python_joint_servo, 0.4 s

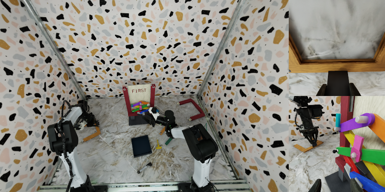R joints 20 113 52 56 -46 -4, 417 -26 168, 41 91 -6, 91 -41 1, 40. L joints 14 126 100 -60 11 -107, 433 375 46, 11 -19 -98, 87 50 0, 29. Camera -43 -27 865, 68 0 -73, -2 -100 -2
right.servo_j([0.344, 1.974, 0.915, 0.978, -0.794, -0.062])
right.gripper.move(0.040)
left.servo_j([0.238, 2.196, 1.743, -1.050, 0.200, -1.861])
left.gripper.move(0.029)

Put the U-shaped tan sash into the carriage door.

left.servo_j([0.229, 2.171, 1.834, -1.183, 0.198, -1.821])
left.gripper.move(0.018)
